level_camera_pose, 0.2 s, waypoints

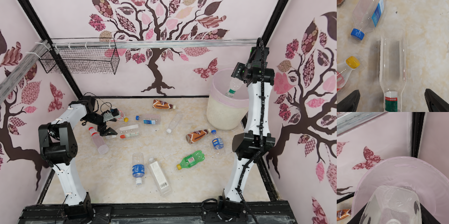R 358 504 658, 16 57 80, 92 21 -33, 58. L -314 782 534, 59 80 14, 24 -1 -97, 89. Camera 887, 0 77 63, 100 1 0
R589626415516557580592521467058 L422696384559580514524499403089

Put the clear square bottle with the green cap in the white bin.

R591634419515562577594515470040 L422695384559580514524499403089
